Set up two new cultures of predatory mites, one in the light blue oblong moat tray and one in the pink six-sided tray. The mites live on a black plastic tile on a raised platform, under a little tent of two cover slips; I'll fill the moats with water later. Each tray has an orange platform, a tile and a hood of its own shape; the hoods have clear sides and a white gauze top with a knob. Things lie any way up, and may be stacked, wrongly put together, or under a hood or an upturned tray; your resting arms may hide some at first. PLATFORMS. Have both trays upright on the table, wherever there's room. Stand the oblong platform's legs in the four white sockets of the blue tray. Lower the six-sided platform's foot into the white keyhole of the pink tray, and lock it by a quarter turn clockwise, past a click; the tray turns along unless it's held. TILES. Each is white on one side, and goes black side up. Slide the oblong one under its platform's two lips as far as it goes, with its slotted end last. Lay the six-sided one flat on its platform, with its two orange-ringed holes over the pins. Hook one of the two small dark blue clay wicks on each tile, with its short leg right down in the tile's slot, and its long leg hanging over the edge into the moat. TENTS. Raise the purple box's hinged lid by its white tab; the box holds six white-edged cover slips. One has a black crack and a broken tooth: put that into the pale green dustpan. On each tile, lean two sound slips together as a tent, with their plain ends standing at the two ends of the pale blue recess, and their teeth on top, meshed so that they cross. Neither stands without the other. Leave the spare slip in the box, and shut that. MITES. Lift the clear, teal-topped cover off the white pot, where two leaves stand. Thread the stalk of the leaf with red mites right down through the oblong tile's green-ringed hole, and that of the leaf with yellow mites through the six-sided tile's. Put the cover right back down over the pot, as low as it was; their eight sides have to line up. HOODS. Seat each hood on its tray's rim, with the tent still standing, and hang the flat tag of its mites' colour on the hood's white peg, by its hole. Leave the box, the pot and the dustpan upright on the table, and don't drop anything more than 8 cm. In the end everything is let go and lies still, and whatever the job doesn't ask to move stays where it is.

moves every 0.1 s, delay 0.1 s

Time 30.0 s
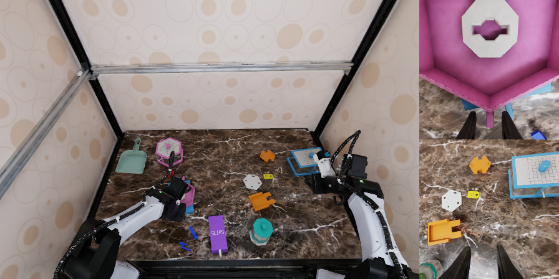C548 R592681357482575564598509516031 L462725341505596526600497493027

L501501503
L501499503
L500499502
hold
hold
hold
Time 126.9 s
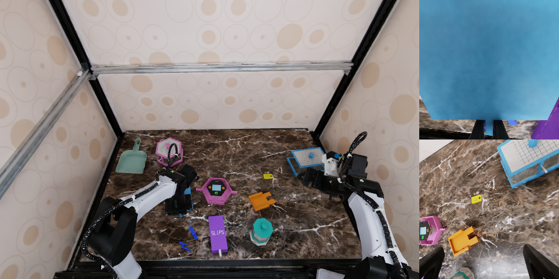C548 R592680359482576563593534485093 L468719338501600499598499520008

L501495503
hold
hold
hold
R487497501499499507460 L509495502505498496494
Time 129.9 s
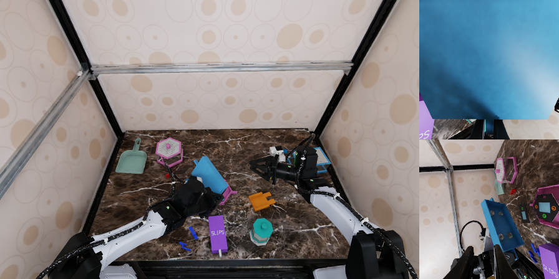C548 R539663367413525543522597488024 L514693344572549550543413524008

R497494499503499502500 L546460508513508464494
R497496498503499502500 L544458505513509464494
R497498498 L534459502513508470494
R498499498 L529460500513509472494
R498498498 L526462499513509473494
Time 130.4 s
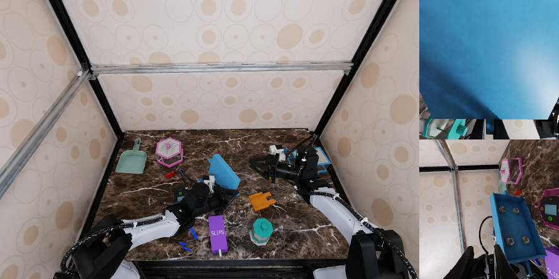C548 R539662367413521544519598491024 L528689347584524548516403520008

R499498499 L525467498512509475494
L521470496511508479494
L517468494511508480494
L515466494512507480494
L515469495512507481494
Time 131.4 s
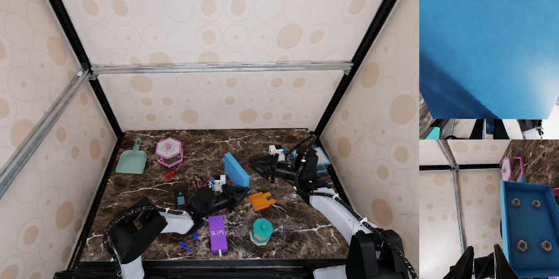C548 R539662367412521544519598492024 L539687349591499542490402518008

L505469492512505488494
L505473493511505490494
L505476493510504491494
L504477494510504492494
L503478494509503492494
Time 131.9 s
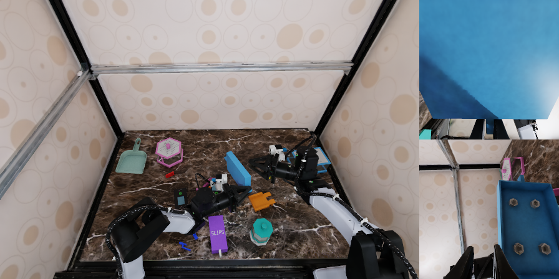C548 R539661367412520544519598492024 L540684348591495540487402516008

L501479495509502493494
L500481497508501494494
L499484498506501495494
L499488499504500496494
L499494500503500498494
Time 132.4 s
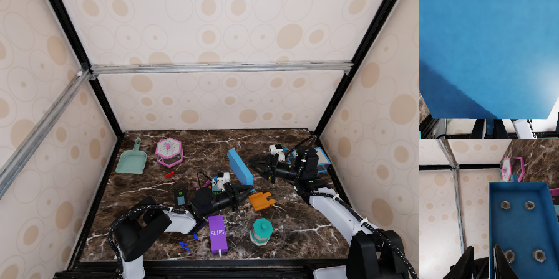C548 R539661367412520544519598492024 L541679347592486537481402510008

L499498501
hold
L499502501
L500502501
L499502501
L499502501
L500502501
L500502500
L500502500
L500502501
R497500502 L500502501
R494501503 L500502500
R491501504 L500502500
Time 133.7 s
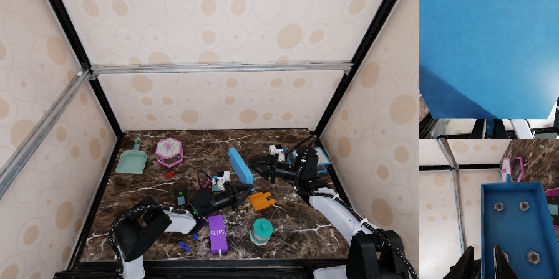C548 R538661367412521544519598492024 L541678347592484536480402508008

R490501506 L500502500
R490501509 L500502500
R490501511 L500502500
R490499513
R489496513
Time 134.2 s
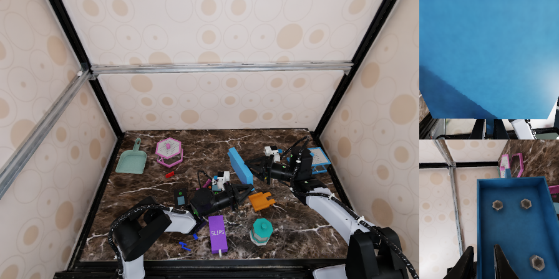C548 R534663367412523542520597490024 L541679347592485536480402508008

R492493512503501501500
R493492512504501502500
R493493513504501502500
R493493512503501502500
R492494512503501502500
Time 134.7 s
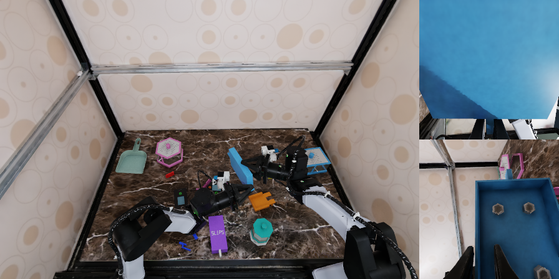C548 R531665368412523542521597491024 L541679347592485536481402509008

R492492512503501502500
R492492512503501502500
R494492511503501502500
R497492510503501502500
R497492509503501502500
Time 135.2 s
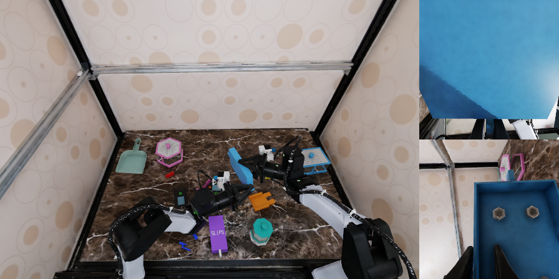C548 R529665369413522543521597491024 L541679347592485536481402509008

R498492509
R498493508
R498494507
R499495504
R500497502
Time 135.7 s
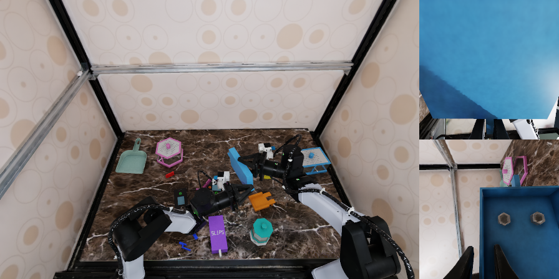C548 R529663371413521544519598493024 L541679347592485536481402509008

hold
hold
hold
hold
R500501500499500499476
R500501500499500499476
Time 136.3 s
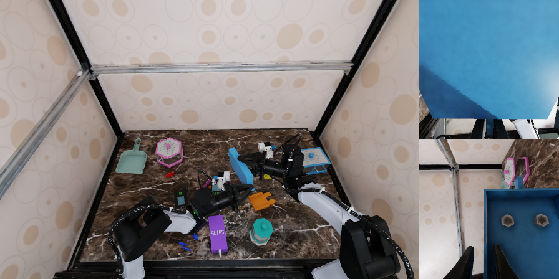C548 R529662371413520544519598494016 L541679347592485536481402509008

R500501500499500500491
hold
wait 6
L500501500499500500523
L500501500499500500523
L500501500499500500517
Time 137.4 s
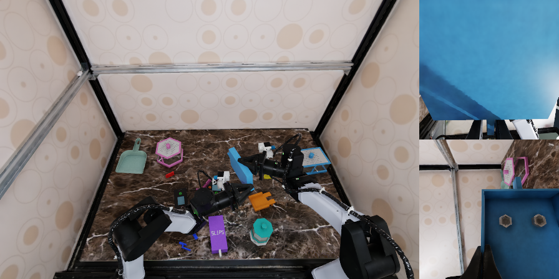C548 R529663372413520544518598491003 L541678347592484536480402508029

hold
hold
hold
hold
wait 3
L496502500
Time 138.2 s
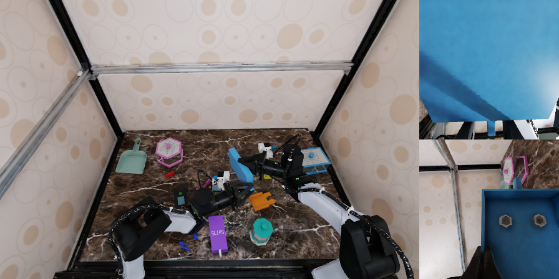C548 R529663372413520544519598491003 L541678347592484536480402509029

L493502499
L489503497
L486501495
L476498491501499499500
L466497487
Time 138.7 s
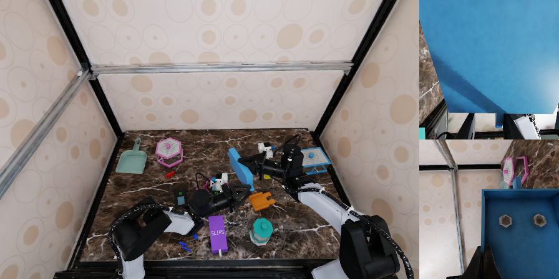C548 R529663371413521544519598492003 L539681346592487537482402511029

L461497490502499504500
L461492496504498506500
L469487499505499507500
L477494498504500509500
L481505498501500511500
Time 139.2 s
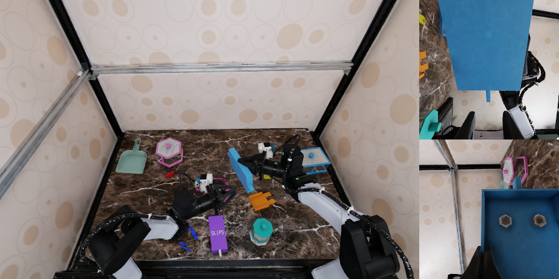C548 R529663371413521544519598493003 L524679346591490540486401507029

L481511498500500513500
L478510499500499513500
L476508499501499513500
L477508498500500512500
L479510498500500512500
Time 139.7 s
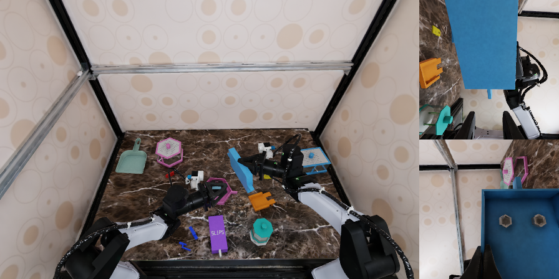C548 R529663371413521544519598492003 L515679347590501543498400506029

R501505506505499495498 L480512497499500512500
R501510512510498491498 L481511497499500512500
R501519517514497486498 L479509498500500512500
R502531518515496482498 L478507499500500512500
R504539518515495479498 L477505499501500512500
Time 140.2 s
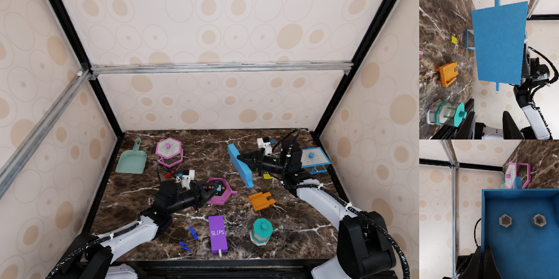C548 R528662374413521544525597504003 L507682348589511545509401507029

R506540518516495478498 L478502499501501512500
R506539517517493478498 L481498499502501511500
R506539515517492478498 L482497499502501510500
R507540513516491478498 L482498498502501510500
R507541512516490478498 L480499499502501510500
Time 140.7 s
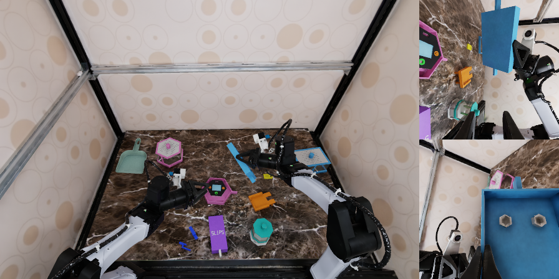C548 R528672381415531543545585527003 L498684350585523547521403508029

R508541510516489478498 L479498499502501511500
R508542509515488478498 L478497499502501511500
R509542506515487479498 L479497498502501511500
R509543505514486479498 L480497497502501510500
R510543503513485479498 L482498497501502510500
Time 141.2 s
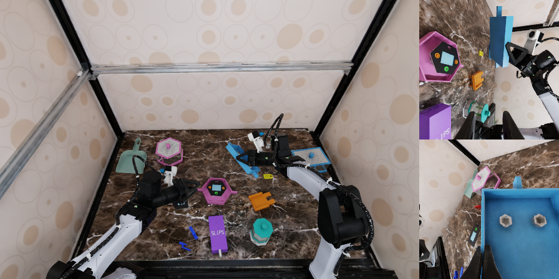C548 R529684386419542540558562553003 L488684352580533550534406508029

R510543502513484480498 L482498497501502509500
R510543500512483481498 L481497497502502510500
R510544497512482481498 L479497497502501510500
R511544496511481482498 L478496497502501510500
R511543494510480482498 L478496497502501510500
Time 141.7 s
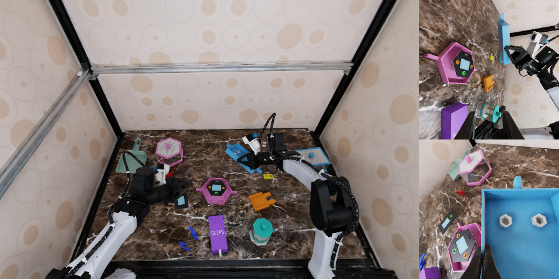C548 R531695389422551535557536574003 L479685353574542552544411509029

R512542493510479483498 L480496496502502510500
R512543491509478484498 L483497495501502509500
R512543488508478485498 L482497496501502510500
R512543486507477485498 L481497496501502510500
R512543484506476486498 L478498498501501511500
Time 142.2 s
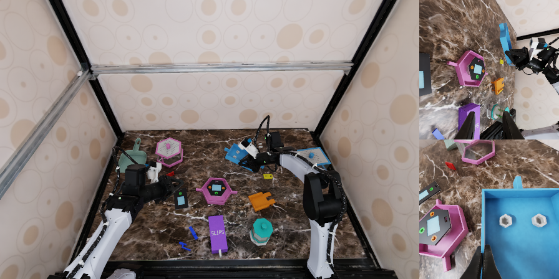C548 R534705391424558528543514589003 L472685354569548554553416508029

R513541483506476487498 L477500498500500511500
R513540481505476488498 L477502498500500511500
R513539478503477489498 L478503499499500511500
R510531479500483492498 L479503499499500511500
R508524478496489495498 L480502499499500510500
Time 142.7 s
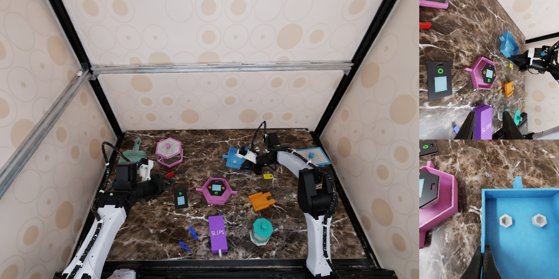C548 R538716391426565519520494598003 L463685356562555556562422508029

R506517479493493497498 L478502498499500511500
R505515481491496498498 L477502499499500511500
R505515481490497498498 L476501499500500512500
R504516482490498498498 L476502499499499512500
R504515483490499499498 L477502498499499511500
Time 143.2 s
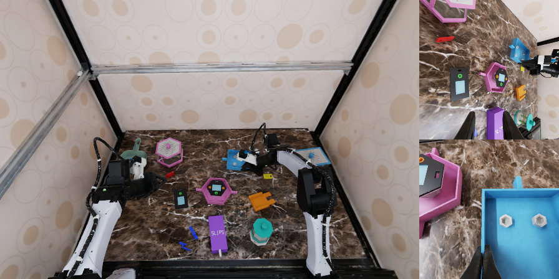C548 R539718389427567515512491599003 L453685357553562558571431509029

R503511486492499499498 L479502499499500510500
R502506489494500500498 L478502499499500510500
R500503492496500500498 L478501499499500511500
R499502495 L477500499499499511500
R499501497 L476500499499499512500
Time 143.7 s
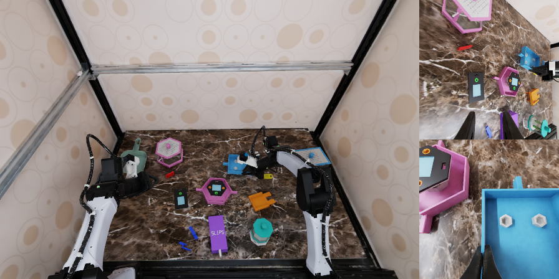C548 R540720387428568511512497599003 L445686358545566560578438510029

R499500498 L475501499499499511500
L476502499499499511500
L478501499499500511500
R498498500 L480500498499500510500
R498498501 L481499499499500509500
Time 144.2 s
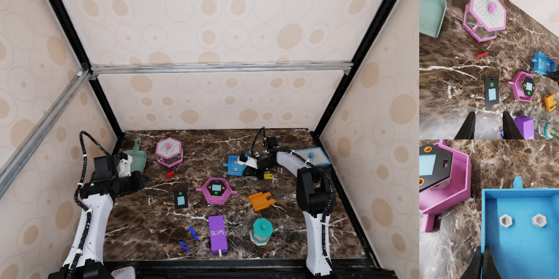C548 R540721386428569510512498599003 L436686360535571561585448511029

R499498501 L482500498498500508500
R499498501 L485500498498500507500
R499498501 L487500498498500507500
R499498501 L489500498499500506500
R499498501 L489499498499500506500
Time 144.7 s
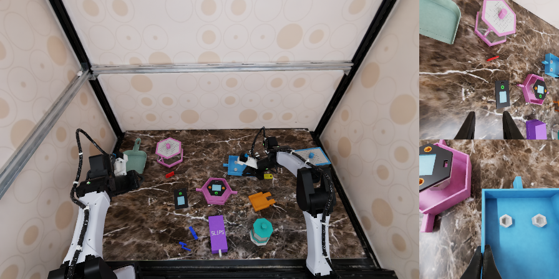C548 R540721386428569510512498599003 L430686361528573562589455512029

R499498501 L488499498499499505500
R499498501 L490498499499500504500
R500498501 L493498498499500503500
L496497498
L498498498
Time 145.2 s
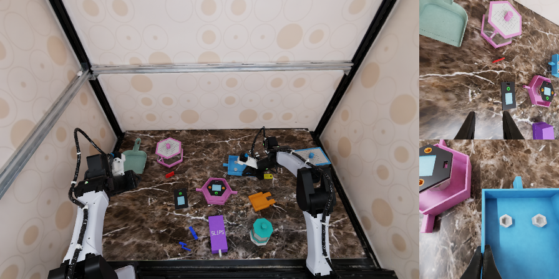C548 R540721386428568510512498599003 L427686361525574562590458513029

L498498498
L498498498
L499498498
L499500498
L500501498
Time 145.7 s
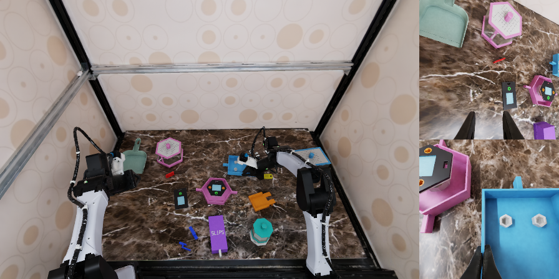C548 R540721386428568510512498599003 L426686361525574562591460512029

hold
hold
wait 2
R500503501
R500507501
R500507500
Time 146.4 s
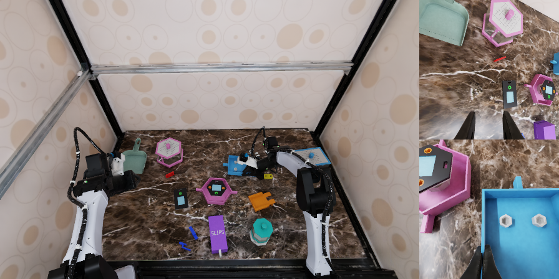C548 R540721386428568510512498599003 L426686360525575561591460513029

R500511500500499500498
R500512499
R500513500
R500517499
R500519498500499500498
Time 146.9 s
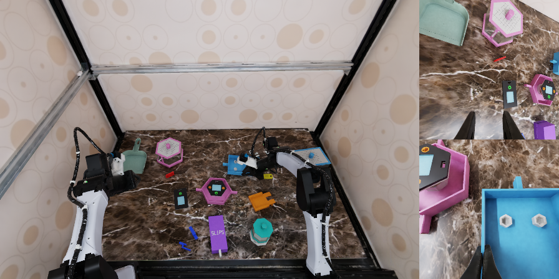C548 R539721387427568511512496599003 L426686360525575561591460513029

R500521498
R501519498
R500515500
R500512499
R501512499
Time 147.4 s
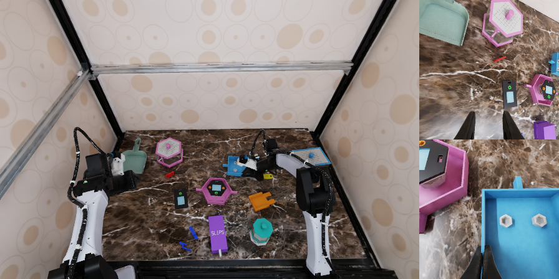C548 R539724386427567512512495599003 L426686360525575561591460513029

R501513498
R501513498
R501511498
R501507498
R501502499
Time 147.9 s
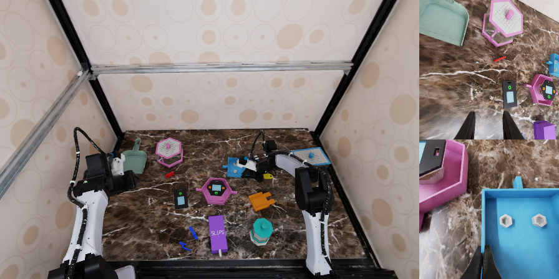C548 R539726386427568510511497599003 L426686360525575561591460513029

hold
hold
R500501499499500499514
R500501499499500499512
R501501500499500499509
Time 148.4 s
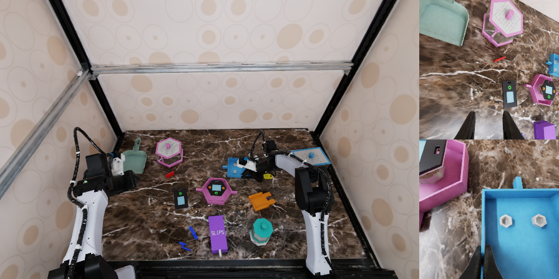C548 R539727386427568510510496599014 L426686360525575561591460513029

R501501500
hold
hold
hold
hold
hold
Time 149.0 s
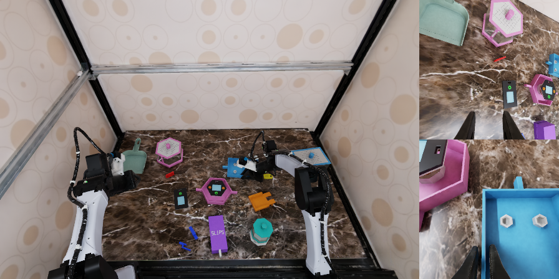C548 R539727386427568510510497599014 L426686360525575561591460513029

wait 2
R501497502501501500500
R501494504502501500500
R503490504
R506486503
R512478501
R517470497500500500500
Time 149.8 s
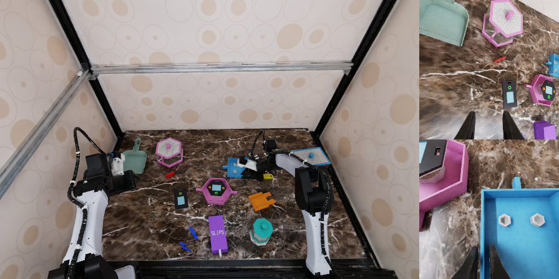C548 R540726386427568510511497599014 L426686360525575562591460513029

R517460492501498500540
R514452487502495500540
R512448471503490500540
R512446459503486501535
R514456450502483501526
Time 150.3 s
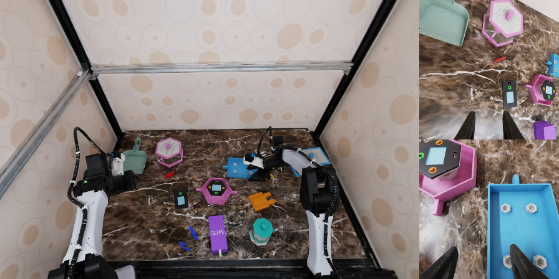C548 R547717383428569506507499600069 L426686360525575562591460513029

R515468445500482501510
R514480444498482501500
R513490445498482502500
R512494450499484502500
R511495456500486502500
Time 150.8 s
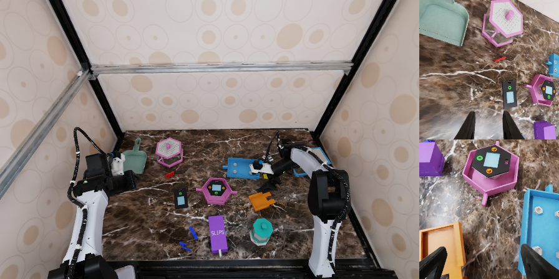C548 R553710367428569491487499599087 L426686360525575562591460513029

R509493465501488502500
R507495472502490501500
R505498477501492500500
R505500479501494500500
R505499482500495499500
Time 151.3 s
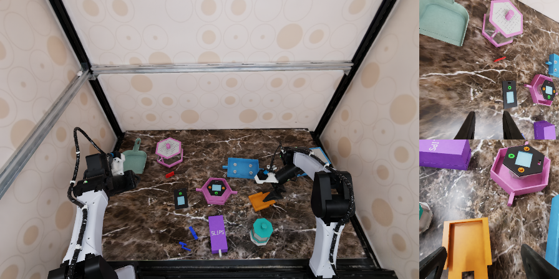C548 R556713358428567482475499597087 L426686360525575562591460513029

R506499483501496499500
R506498486501497499500
R506499485501497499500
R505499487501497498500
R504498489502497498500
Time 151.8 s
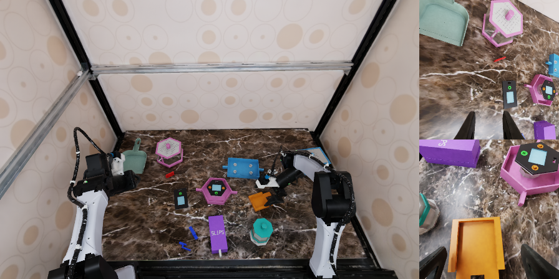C548 R557715354428566479472500596087 L426686360525575562591460513029

R504496491502498498500
R503494493502498498500
R503493493
R503493493
R503493493
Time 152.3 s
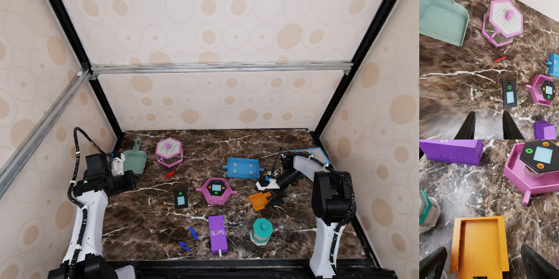C548 R557716353429567478470499595087 L426686360525575562591460513029

R503493494
R502496495
R501500496
R501501496
R500501497
